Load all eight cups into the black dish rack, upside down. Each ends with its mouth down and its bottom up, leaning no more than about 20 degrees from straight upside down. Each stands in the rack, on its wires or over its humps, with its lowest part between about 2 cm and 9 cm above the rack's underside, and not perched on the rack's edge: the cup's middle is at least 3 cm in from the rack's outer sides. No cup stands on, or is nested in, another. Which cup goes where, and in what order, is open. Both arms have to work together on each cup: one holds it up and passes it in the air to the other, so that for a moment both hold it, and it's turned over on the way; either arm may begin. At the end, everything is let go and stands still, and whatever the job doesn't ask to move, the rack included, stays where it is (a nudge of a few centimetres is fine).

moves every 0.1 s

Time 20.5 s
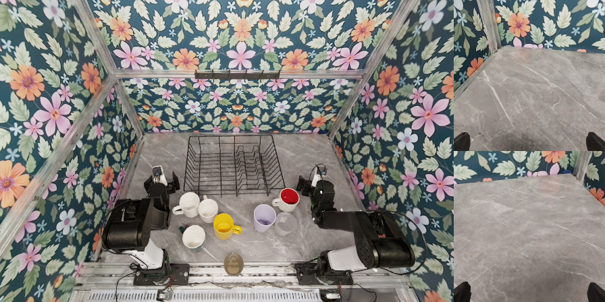C551 R600703375514537592599501485096 L427702378475523594597503525096

R503488500500501500500 L498487501501498499500
R506475501501502500500 L497474501502497499500
R498460502501500500500 L498455501500500501500
R489450504500497501500 L499443501498503502500
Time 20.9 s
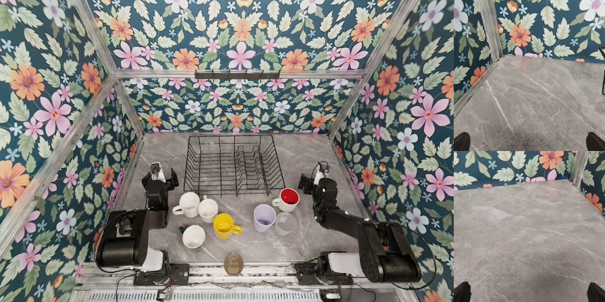C551 R600698374515537592599501484096 L427695378474521594597502526096

R468464497495491501500 L516454494490515505500
R451484488489486502500 L533474487481526508500
R436500476483481501500 L547492478474535510500
R433502469481479500500 L556498473472539510500
